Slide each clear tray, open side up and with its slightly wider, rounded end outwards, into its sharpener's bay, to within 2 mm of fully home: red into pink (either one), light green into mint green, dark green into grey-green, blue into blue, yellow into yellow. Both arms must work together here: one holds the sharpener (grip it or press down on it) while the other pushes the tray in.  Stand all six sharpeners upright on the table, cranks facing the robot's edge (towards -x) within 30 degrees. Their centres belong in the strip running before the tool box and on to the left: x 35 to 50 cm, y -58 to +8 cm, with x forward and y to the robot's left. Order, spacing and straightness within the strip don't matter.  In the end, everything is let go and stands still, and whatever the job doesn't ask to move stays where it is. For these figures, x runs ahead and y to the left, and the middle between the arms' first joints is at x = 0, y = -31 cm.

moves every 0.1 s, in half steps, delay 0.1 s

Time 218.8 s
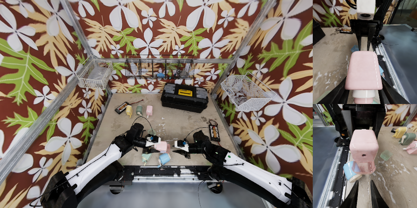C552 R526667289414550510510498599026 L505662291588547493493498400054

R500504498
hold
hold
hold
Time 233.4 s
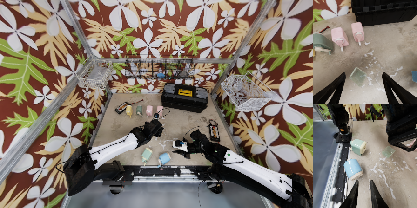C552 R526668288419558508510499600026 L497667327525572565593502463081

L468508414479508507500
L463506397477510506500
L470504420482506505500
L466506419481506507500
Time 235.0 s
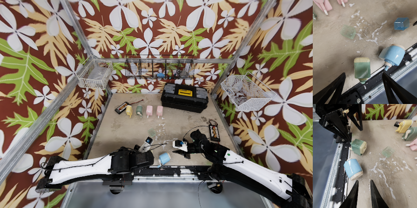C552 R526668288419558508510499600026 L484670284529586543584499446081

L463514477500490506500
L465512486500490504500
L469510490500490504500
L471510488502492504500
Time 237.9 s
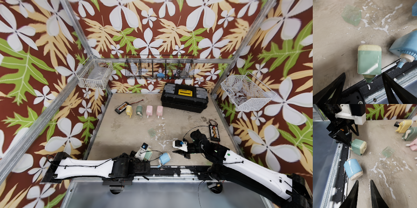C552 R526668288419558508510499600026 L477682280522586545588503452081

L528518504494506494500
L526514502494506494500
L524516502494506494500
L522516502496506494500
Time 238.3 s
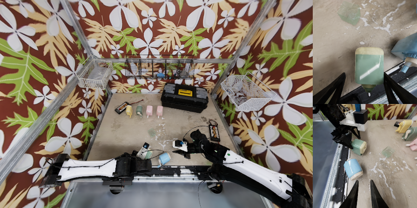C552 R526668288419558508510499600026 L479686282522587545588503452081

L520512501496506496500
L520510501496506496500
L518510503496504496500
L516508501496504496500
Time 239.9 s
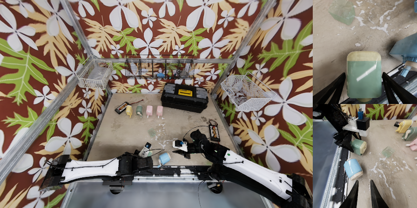C552 R526668288419558508510499600026 L482689283526587543586499449081

L500500500500500500460
L500500500500500500460
L498500500500500502460
L500500500500500500460
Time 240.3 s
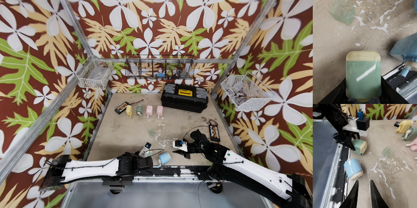C552 R526668288419558508510499600026 L482689283526587543586499449054

L498500500500500500460
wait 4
L498492500
L498484500
L506474506500510502490
L513464511500520502490
L529466522500536500490
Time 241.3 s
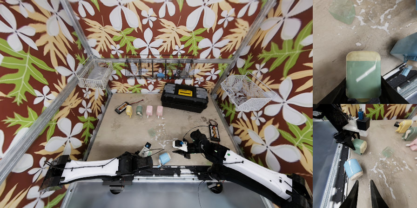C552 R526668288419558508510499600026 L481689283524588542586501448054

L548468527500550496490
L573472541503558492490
L597472549503564488490
L592470539505554486490
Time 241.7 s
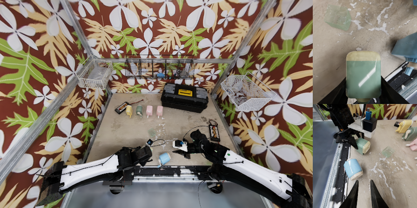C552 R526668288419558508510499600026 L482688288527590535576502435054

L597466543507556482490
L593470543505558484490
L579468540505546484490
L578468538507548484490
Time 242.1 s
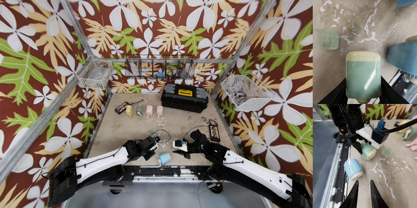C552 R526668288419558508510499600026 L493688296534591525558501419054

L572470531507554484490
L568478533505552484490
L562488528505548484490
L549494515507536484490
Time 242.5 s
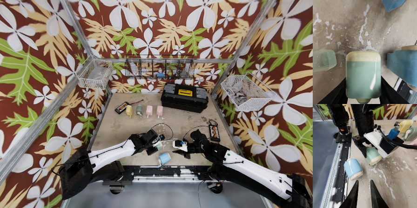C552 R526668288419558508510499600026 L498688300539590517540500408054

L538502507505524486490
L526504502503514488490
L520506499501508492490
L514504499500506494490
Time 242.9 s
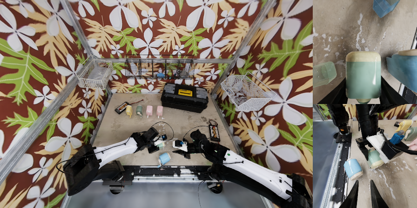C552 R526668288419558508510499600026 L502689301544588516532501405054

L510504497
L508504497498504498532
L508504497498502498532
L508504497498502498528
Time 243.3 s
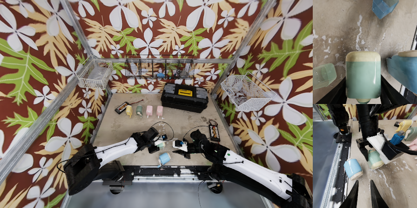C552 R526668288419558508510499600026 L502690301545588515531500405084

L508498499
L510494501
L508494501
L506496500
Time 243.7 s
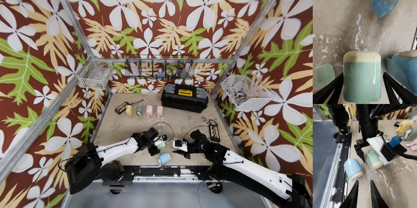C552 R526668288419558508510499600026 L502690301545588515531500405085

L502496500
L502498500
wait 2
L500496502502500494500
L500494502505500488500
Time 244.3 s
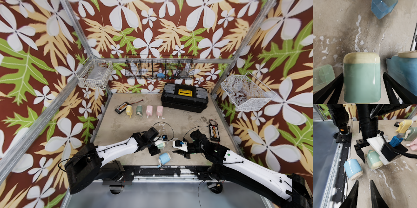C552 R526668288419558508510499600026 L503690301546587514530500405085

L502488500508500476500
L504478502511500465500
L510474507515500457500
L515474509517502453500
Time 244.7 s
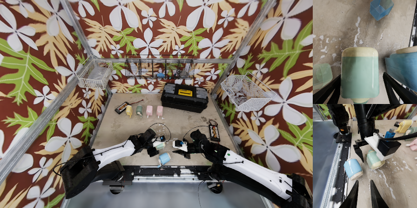C552 R526668288419558508510499600026 L502690300554583516531498405085

L519480509519502451500
L521482512520502449500
L523478514519502455500
L525472516519502459500
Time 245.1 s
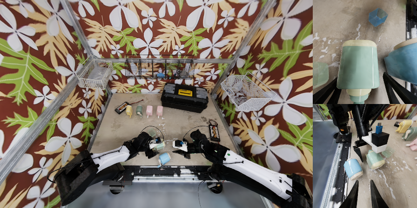C552 R526668288419558508510499600026 L501692299568570520531497405085

L525468516514502471500
L519474513512502479500
L515476511507500486500
L508486507505500492500
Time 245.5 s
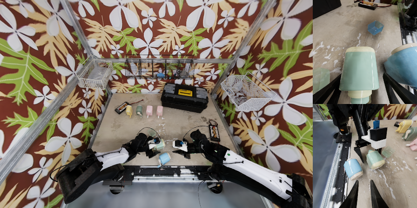C552 R526668288419558508510499600026 L503690301577560523530499404085

L504494504
L502496502
L500496502
hold
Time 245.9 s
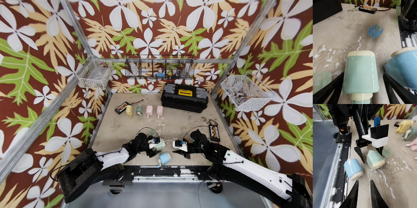C552 R526668288419558508510499600026 L504689301578557524529500404085

hold
hold
hold
R500500500500500500540 L498500504
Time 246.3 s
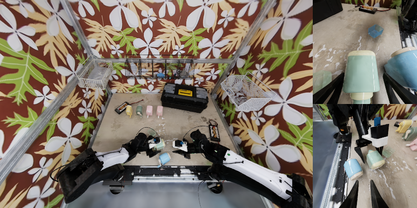C552 R526668288419558508510499600026 L504689301578557524530500404085

R500500500500500500540 L495500508
R500500500500500500531 L493500510
R500502500500500500511 L493500508
R500500500500500500506 L498500504
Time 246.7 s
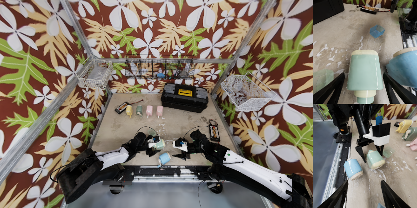C552 R526668288419558508510499600073 L503689303578557525531499405085

hold
L500502500502504502460
L500502500502504502460
L500502500502504502460
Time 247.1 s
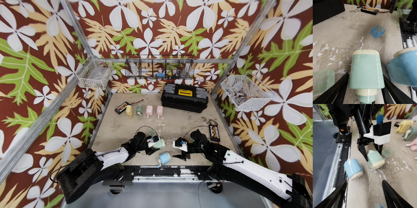C552 R526668288419558508510499600076 L503688303579557525531499405060

L500502500500502502460
L500502500500502502460
L500502502500500502460
hold
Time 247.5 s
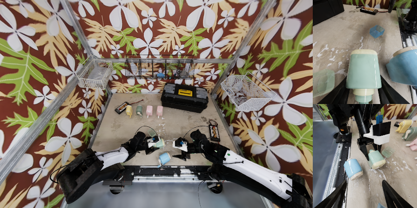C552 R526668288419558508510499600076 L503688303579556524530499405054

hold
hold
hold
R496494504500506498500 L500490500
R493486508500514496500 L500480500
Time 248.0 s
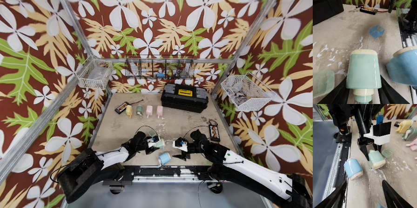C552 R526668288419558509510499600076 L503688303579557524529499404054

R485472519500528494500 L488452503
R476458530499538492500 L479426507502494498490
R480460533500534496500 L485430509504496496490
R479480541498538494500 L474436504502494496490
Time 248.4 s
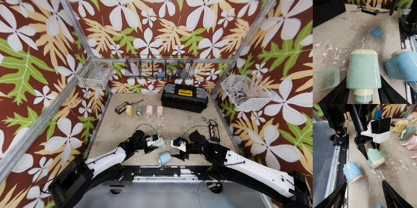C552 R523664289421559515518498598076 L501682304577558526532500405054

R479502545497540492500 L456450499496494500490
R469504544497538492500 L448442498496492500490
R458498555500540496500 L448426500500490496490
R451494563502542500500 L448426496500490496490
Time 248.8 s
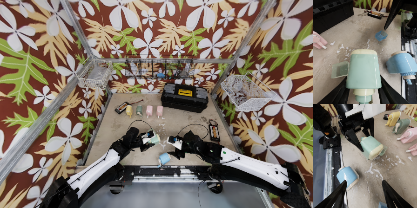C552 R520667293429566524532500595076 L493674306575558532539500408054

R445488566506542504500 L444432494498488496490
R443490568506542504500 L444432494496488496490
R443492568504540504500 L444430494496488496490
R443490566504540504500 L446430494498488496490
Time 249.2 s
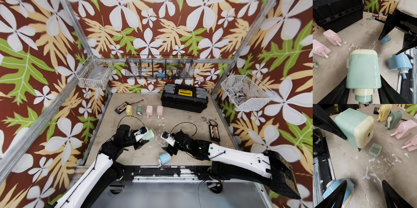C552 R513671301437569534548500588076 L482664308571558540549501413054

R445494562504542504500 L448428492500492496490
R452500553504540504500 L455432489500496496490
R461504545504538502500 L463438489500500494490
R471500536504530502500 L479454486502504494490
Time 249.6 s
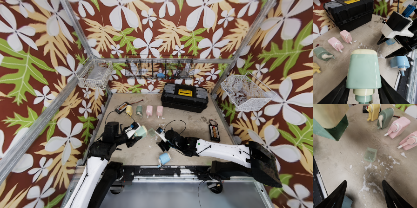C552 R506674308445571544562500579076 L472653310565558548559501419054

R476502532504530502500 L493468485500508494490
R478504529504528504500 L499474486502508494490
R480508527504526502500 L501472492504508494490
R482508523504524502500 L500470496506506494490
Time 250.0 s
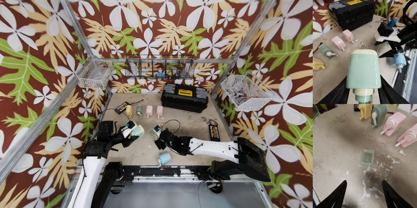C552 R503677312451572549570500571076 L468650308565559548560500420054

R482504521504522502500 L502472496506506494490
R483498519504518504500 L504474496507504492490
R485500517504518502500 L506476498507504492490
R485502517504520502500 L508478499507506492490
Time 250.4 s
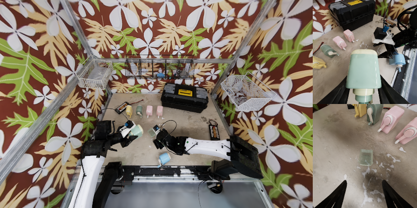C552 R502679313455573552576500565076 L467649308564560548560499420054

R485504515504520500500 L510478499509506493490
R489502513504516500500 L510478501508504495490
R493496510504512500500 L510478501508504495490
R495494510506510500500 L508478501508504495490
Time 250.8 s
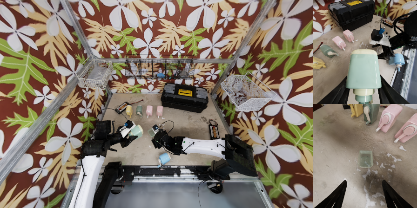C552 R500681315458573554580501560076 L467648308565559547559499419054

R495494508506508500500 L506482502506502494490
R495494508504506498500 L504488502
R496494506504504498500 L502494502
R496496506
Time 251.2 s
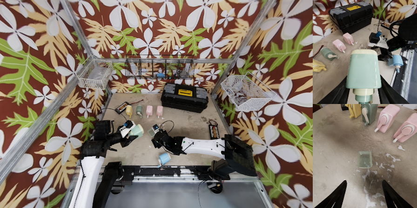C552 R500680315459572555581501559076 L468646308567556548558500418054

hold
hold
hold
hold
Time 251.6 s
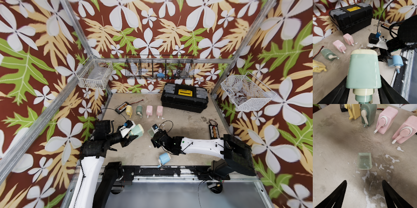C552 R499680316460572557582500558076 L468646308568556548558500418054

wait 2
R496506504
R493514510
R484534523
R476546534
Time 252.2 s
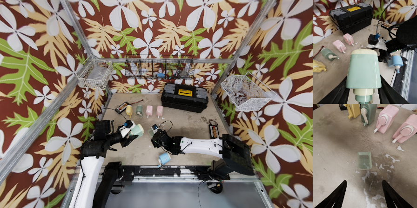C552 R499682316461573557582499558076 L468646308568556548558500418054

R476534530
R476526532502500506500
R472516530503498510500
R470518530503498510500
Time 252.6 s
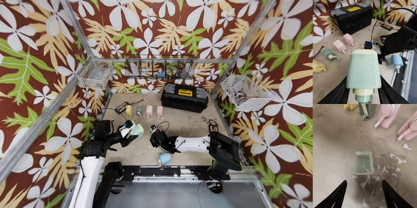C552 R497690319464574557582497557076 L468646308568556548558500418054

R478520525501496508500
R482516523502496506500
R481508521502496506500
R481508519502496506500
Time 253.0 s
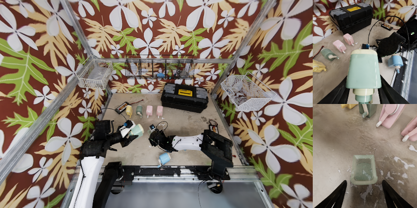C552 R495694322463573558583497556076 L468646308568556548558500418054

R485510517500496506500
R489510515500496506500
R489510515500496506500
R487508515500496506500
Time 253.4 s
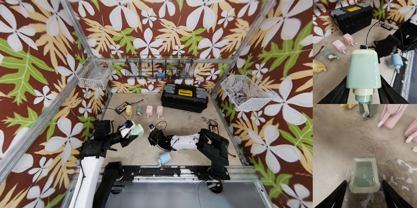C552 R493696324463572558583498556076 L468646308568556548558500418054

R487504511500496506500
R489502509500496504500
R493498508
R494498506
